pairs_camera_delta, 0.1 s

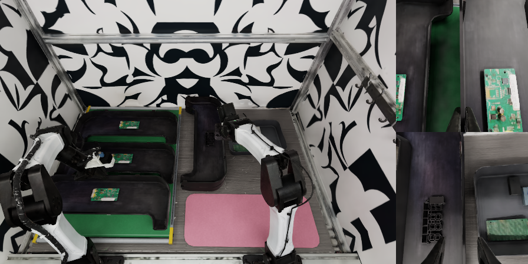R 115 6 994, -4 7 100, 100 4 3, 37. L -351 167 849, 55 58 60, -1 73 -68, 4. Camera 911, 1 -61 -79

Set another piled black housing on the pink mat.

R: position x=+0 y=+3 z=+20 rotation rx=+0.2 ry=-0.2 rz=+0.1 grip=-1 | L: position x=-2 y=+14 z=+25 rotation rx=+1.2 ry=-0.4 rz=+0.3 grip=-4
